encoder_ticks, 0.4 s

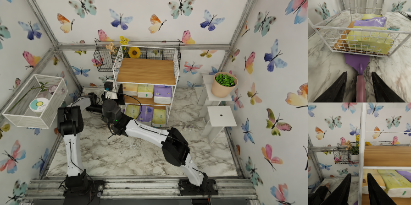R joints 62 124 111 29 64 -13, 398 120 381, 99 -5 12, -5 -100 -3, 35. L joints 5 140 106 -57 63 90, 470 207 49, 8 -88 -47, -100 -9 1, 52. Camera -115 -61 889, 62 -1 -78, -1 -100 1
2755,3464,3313,2381,2776,1897,35,2110,3644,3258,1401,2762,3075,52

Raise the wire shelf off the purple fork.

2753,3468,3325,2397,2778,1897,0,2130,3676,3241,1416,2755,3107,52
